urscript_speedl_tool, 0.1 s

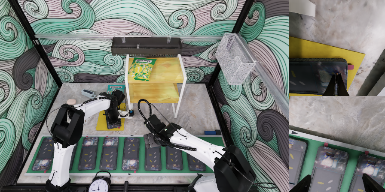R 67 787 372, -9 92 37, 97 -1 25, 91. L -166 857 512, 3 100 5, 22 4 -97, 4. Camera 887, 0 76 65, 100 -1 0

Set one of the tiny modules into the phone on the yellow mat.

speedl(in_tool([0.000, 0.000, 0.000, 0.00, 0.00, 0.00]), a=5) # right
rq_move(3) # right
speedl(in_tool([0.000, 0.000, 0.000, 0.00, 0.00, 0.00]), a=5) # left
rq_move(252) # left
